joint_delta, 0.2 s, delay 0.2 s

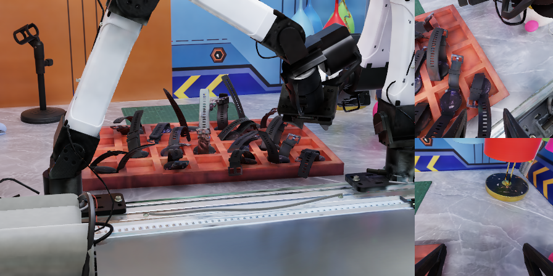R joints 4 89 19 46 11 3, 374 -317 82, 91 -15 -40, -14 -99 4, 96. L joints -92 113 83 -31 -36 -50, 90 -164 108, 58 -39 -71, -54 -84 2, 45. Camera -1071 299 471, 93 -21 -30, -22 -98 0

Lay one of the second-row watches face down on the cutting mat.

L600411494461566606501
